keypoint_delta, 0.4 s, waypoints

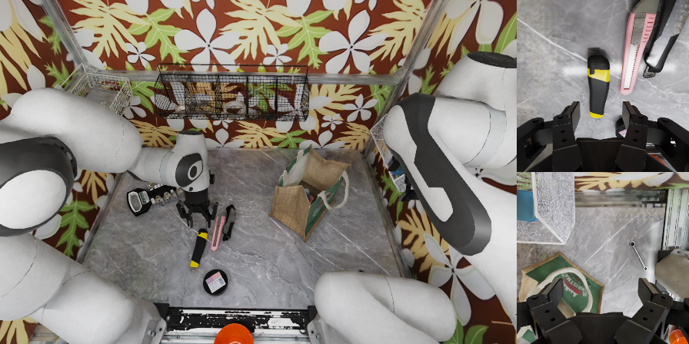R 356 506 378, 2 100 4, -1 4 -100, 85. L -198 783 407, -2 92 -40, 100 0 -5, 49. Camera 887, 0 77 63, 100 -1 0

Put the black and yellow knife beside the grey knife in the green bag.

R500500500 L492517498501499498501499499
